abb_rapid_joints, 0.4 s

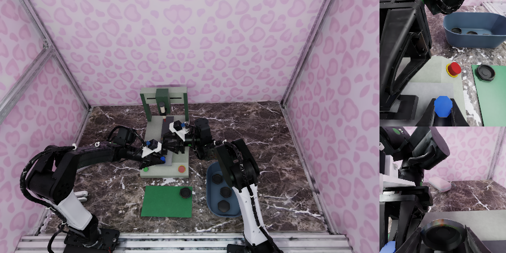R joints 28 132 78 44 -67 -7, 387 83 133, -10 99 -6, 99 10 -5, 51. L joints -13 98 49 -8 55 52, 313 86 95, 11 -87 -48, -99 -12 0, 19. Camera -123 -116 898, 62 10 -78, 12 -99 -3
T_ROB_R: MoveAbsJ [28.3,131.8,77.9,44.3,-67.1,-6.9], vmax, fine, tool0;
T_ROB_R: g_MoveTo 50.7;
T_ROB_L: MoveAbsJ [-13.3,97.6,48.8,-7.7,54.5,51.9], vmax, fine, tool0;
T_ROB_L: g_MoveTo 19.0;

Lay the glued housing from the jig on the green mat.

T_ROB_R: MoveAbsJ [25.5,116.0,74.7,16.1,-64.0,-21.7], vmax, fine, tool0;
T_ROB_R: g_MoveTo 38.7;
T_ROB_L: g_MoveTo 13.7;
